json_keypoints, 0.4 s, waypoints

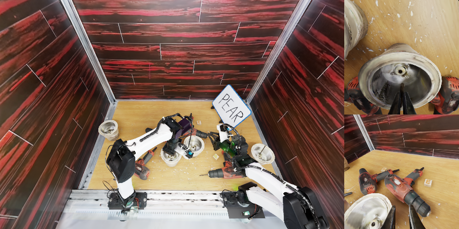R 304 -157 175, 80 54 -25, 52 -84 -16, 19. L 216 67 136, 0 2 -100, -87 49 2, 3. Camera -134 62 897, 63 0 -78, 0 -100 -1
{"right": {"points": [207.8, -222.0, 204.8, 294.1, -140.7, 177.9, 314.1, -173.2, 171.8]}, "left": {"points": [216.4, 64.1, 256.4, 205.9, 72.7, 136.6, 225.7, 61.4, 136.2]}}

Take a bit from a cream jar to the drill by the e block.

{"right": {"points": [211.1, -223.1, 200.2, 296.9, -140.9, 175.1, 317.0, -172.7, 168.8]}, "left": {"points": [240.4, 53.9, 286.4, 230.3, 22.9, 170.5, 249.9, 19.4, 171.4]}}
